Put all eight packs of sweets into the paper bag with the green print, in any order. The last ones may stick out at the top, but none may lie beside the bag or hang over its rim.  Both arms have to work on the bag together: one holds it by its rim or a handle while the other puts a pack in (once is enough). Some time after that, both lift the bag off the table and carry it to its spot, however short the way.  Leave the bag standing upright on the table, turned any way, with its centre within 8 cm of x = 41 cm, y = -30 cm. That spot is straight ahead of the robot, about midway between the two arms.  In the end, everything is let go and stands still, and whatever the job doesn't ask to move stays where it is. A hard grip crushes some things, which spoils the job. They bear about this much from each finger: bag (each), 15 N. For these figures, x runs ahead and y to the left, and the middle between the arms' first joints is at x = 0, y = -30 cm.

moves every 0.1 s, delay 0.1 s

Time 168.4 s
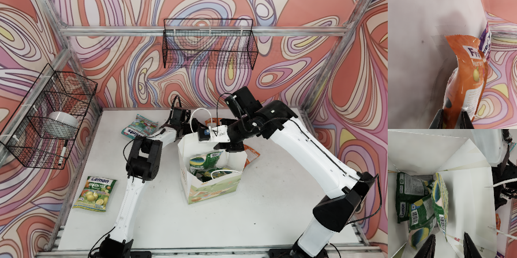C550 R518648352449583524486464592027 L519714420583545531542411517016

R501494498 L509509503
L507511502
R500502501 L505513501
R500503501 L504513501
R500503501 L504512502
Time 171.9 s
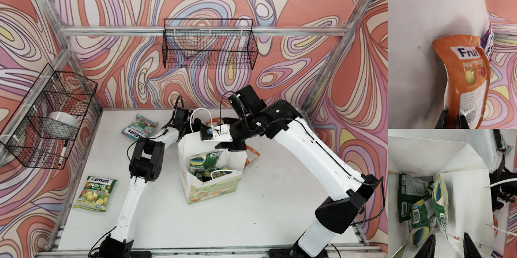C550 R519646351448582524486464592027 L522716421583546531542411519010

L499419501
L500421502503500498500
L501428502506501497500
L500421501506501497500
L500434500505501497500
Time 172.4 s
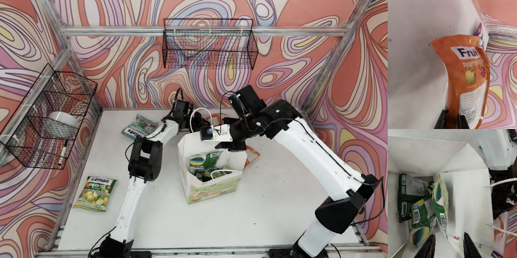C550 R519646351448582524486464592027 L522705421582549529544413523010

L500442499505501497500
L499454498505501497500
L499460497504501498500
L500459498505501497500
L500457500506501497500
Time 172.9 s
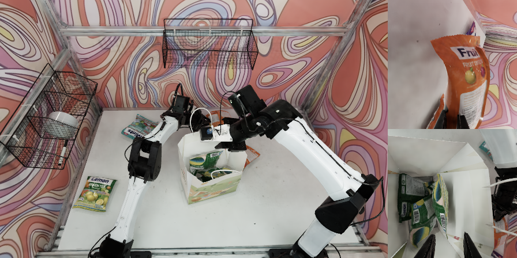C550 R519646351448582524486464592027 L522701421582550528544414524010

L500457501507501497500
L501461501507501497500
L501472501506501497500
L501488500503501498500
L501503500
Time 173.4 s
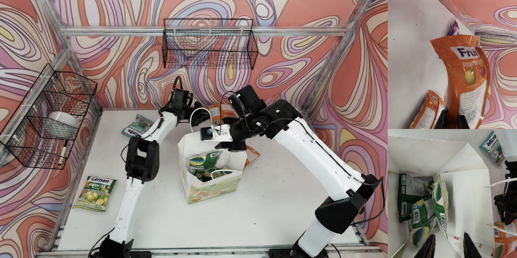C550 R519646351448582524486464592027 L522688421583546531542411519010

L501511500
L501511500
L501511501
L501511501
L500512500
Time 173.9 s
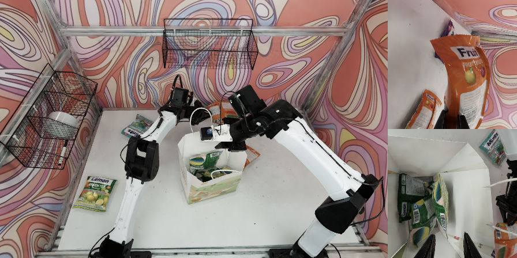C550 R519646351448582524486464592027 L522687421584545531541411517010

L500512500
L500513500
L500513500
L499513499
L499511499
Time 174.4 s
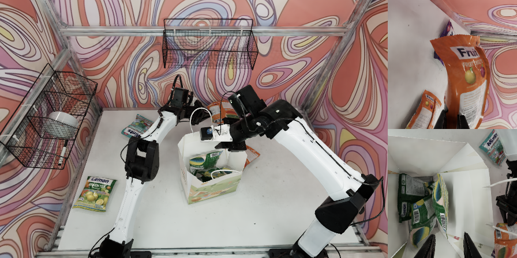C550 R519646351448582524486464592027 L522687422584544531541410517010

L500506499
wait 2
L499498500
L499498500
R504500507499504503500 L488489497503500503500
R508499513497508506500 L477480494505501505500
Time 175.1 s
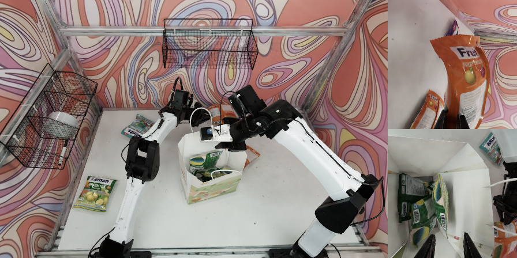C550 R519646351448582524486464592027 L522690421584546530542411518010

R511499518496511508500 L468470490507501507500
R507500512496508508500 L469459492509501506500
R505499510495507509500 L467443492512501506500
R505497510495507511500 L468438490514502506500
R507496512495509512500 L465443485513502508500
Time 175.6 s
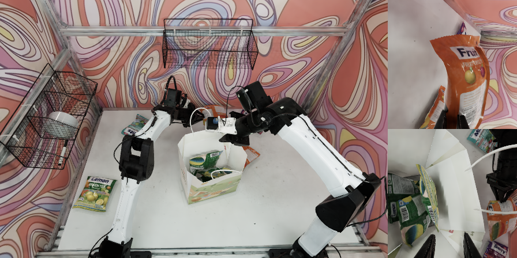C550 R524647359446579529501466594027 L513688420581550531548414515010

R506497508496507510500 L471457486510502507500
R505495506496507511500 L470461485509501508500
R506492506496508512500 L468463484509501509500
R509491507496510513500 L464461480509501510500
R507489505497508511500 L469462484509501509500
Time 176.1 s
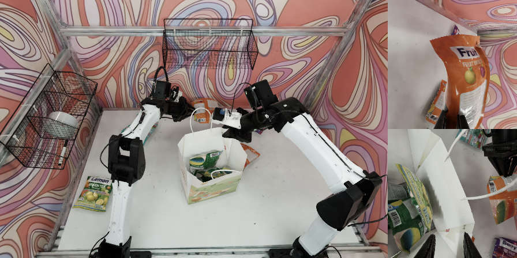C550 R528649365443576531517474595027 L502677416578552534554416504010

R507488503497507512509 L468458483510501509500
R506488503497507513509 L468458481510501509500
R509490503496509513505 L465457477510501510500
R507490501497507511500 L471462480509500509500
R506489501498507512500 L470461478510500509500
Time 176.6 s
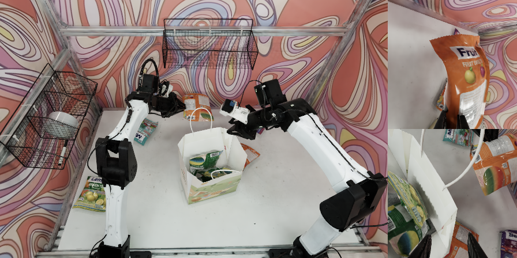C550 R533649370440572535533482593036 L491666413575555538561421494010

R507489501497508512500 L471463476510501510500
R510490502496509513500 L468462472510502511500
R507489501498507511500 L473467477508501509500
R507490500498507512500 L473465474509501510500
R507491499497507512500 L474463471509501510500
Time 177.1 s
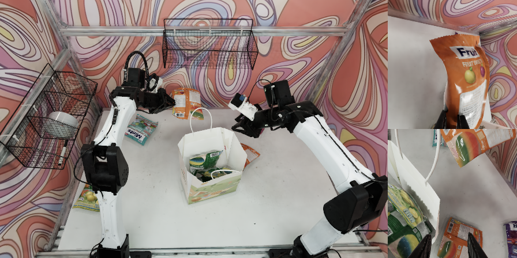C550 R538649374438568540546491588036 L481656407571556542567427485010

R509491500496509513500 L472459467510502511500
R507490500498507511500 L476464472509501509500
R506491498498507512500 L477464470510501509500
R506492498497507512500 L479463467510502510500
R509493499496509513500 L478461462511502511500
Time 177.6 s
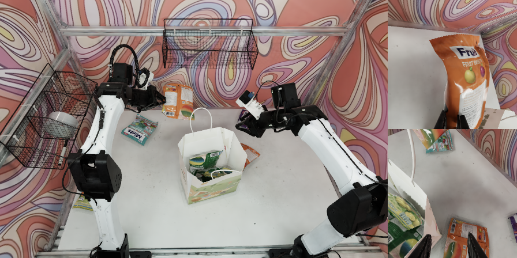C550 R543650375436564543558502582036 L473645400568557547572435475010

R506491499498506511500 L481468468508501509500
R505494498497506511500 L484467465509502510500
R505495498497507512500 L486469463509502510500
R508497498496508513500 L485466459510503511500
R506495497498506511500 L486469464508502509500
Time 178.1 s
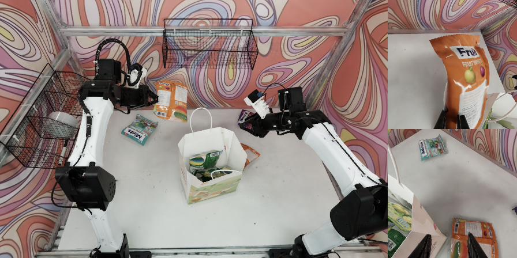C550 R547652377436561547567515573036 L468635391565557550576445465010

R505494498498506511500 L489469461509503509500
R504495497497507511500 L492470459509503510500
R506499497496508512500 L494468454509504510500
R504497497497506510500 L494472461508503509500
R504498497497506511500 L497472460508504509500
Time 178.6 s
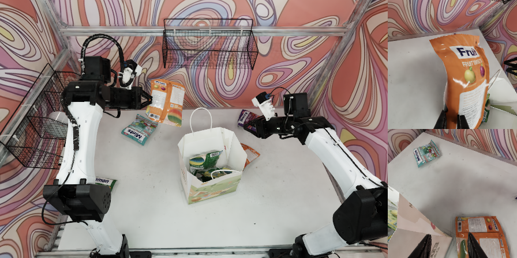C550 R552655378436558550573528562036 L466625379563557553578456455010

R504499497497506511500 L499474458508505509500
R506503496496508512500 L501475453508505510500
R503500496498506510500 L501478459507504508500
R503500497498506510500 L505478457508505508500
R503500497498506511500 L510480455508507509500
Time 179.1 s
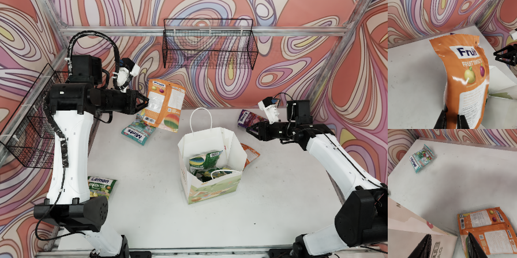C550 R555660378436557552577540550036 L466616368562556555577466446010

R505504497496507512500 L514481452507509510500
R503501496498505510500 L509484460506506508500
R502502496498506511500 L511487460506507509500
R502503496497507511500 L514491459505508510500
R504506495496508512500 L519492458506510511500
